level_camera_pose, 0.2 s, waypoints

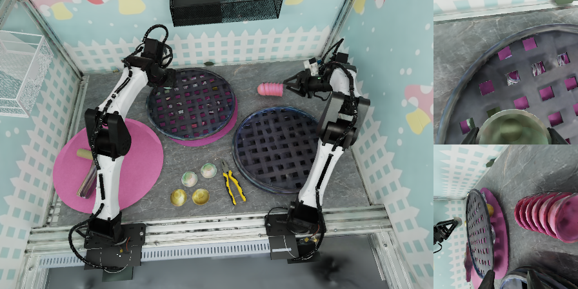R 264 779 665, -78 49 40, 50 86 -7, 30. L -216 782 692, 11 86 50, 99 -6 -12, 57. Camera 899, -2 89 46, 100 2 0
R566695416422549540550586493030 L446696423511586550599494488057

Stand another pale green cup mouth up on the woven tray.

R573701423429549551555583496029 L444699421506589545599500487047
